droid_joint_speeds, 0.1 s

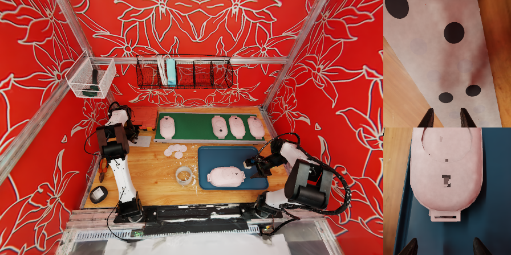R joints -20 80 46 -70 -28 -118, 177 -280 75, -3 53 -85, 100 7 1, 58. L joints 12 128 104 -67 0 -53, 418 391 37, -1 -1 -100, 91 -42 -1, 30. Camera -150 61 856, 63 -4 -78, -3 -100 2

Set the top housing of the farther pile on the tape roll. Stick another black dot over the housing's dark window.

[0.10, -0.01, -0.23, 0.27, -0.05, 0.18, 0.36, 0.00, 0.01, -0.13, 0.14, 0.00, 0.00, 0.67]
